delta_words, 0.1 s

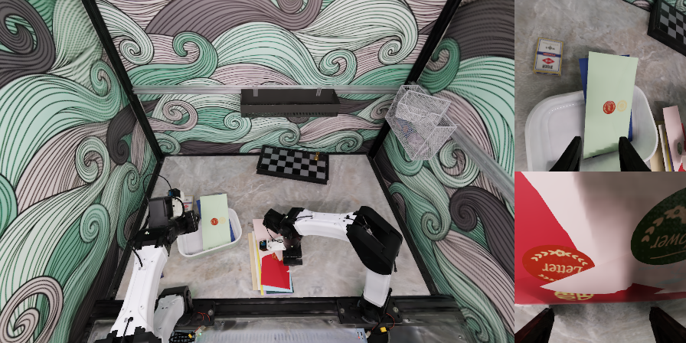R 131 874 353, 10 99 3, -1 -3 100, 90. L -227 722 411, 20 72 66, 95 -32 6, 36. Camera 890, 0 75 66, 100 0 0

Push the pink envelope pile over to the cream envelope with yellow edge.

R left 7 down 9 near 9 tipnear 2 open 1 L right 0 tipaway 0 open 1
